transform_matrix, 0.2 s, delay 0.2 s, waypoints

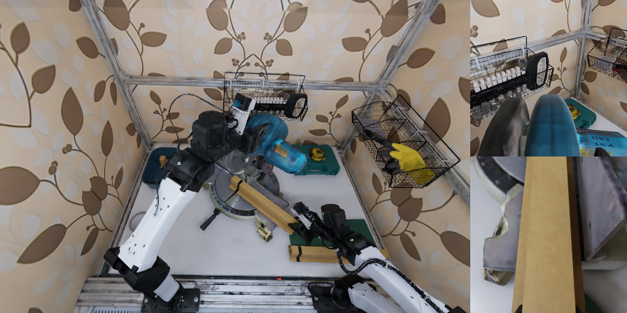R 235 -154 121, 52 57 -64, 74 -67 0, 30. L 359 27 523, 73 -68 -13, -68 -73 0, 60. Camera -92 96 909, 65 -2 -76, -1 -100 2
right matrix: 0.431 0.741 0.516 0.235 0.472 -0.672 0.571 -0.154 0.769 -0.003 -0.639 0.121; gripper: 0.030
left matrix: 0.097 -0.681 0.726 0.359 -0.084 -0.732 -0.676 0.027 0.992 0.005 -0.128 0.523; gripper: 0.060

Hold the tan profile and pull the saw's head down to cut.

right matrix: 0.442 0.734 0.515 0.238 0.473 -0.679 0.561 -0.157 0.762 -0.004 -0.648 0.112; gripper: 0.009
left matrix: 0.097 -0.681 0.726 0.372 -0.085 -0.732 -0.676 0.013 0.992 0.004 -0.128 0.520; gripper: 0.035
